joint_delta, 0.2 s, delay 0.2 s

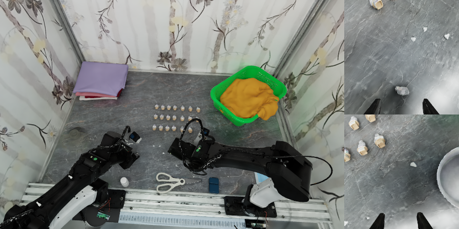R joints 66 88 52 -41 33 85, 203 -69 73, 56 -5 -83, -35 -92 -18, 38. L joints -21 40 15 -27 12 13, 187 194 47, 48 -40 -78, -65 -76 0, 43. Camera -155 18 877, 56 1 -83, 5 -100 2

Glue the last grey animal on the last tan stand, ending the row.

R502508533354393638501 L500500500500500498501
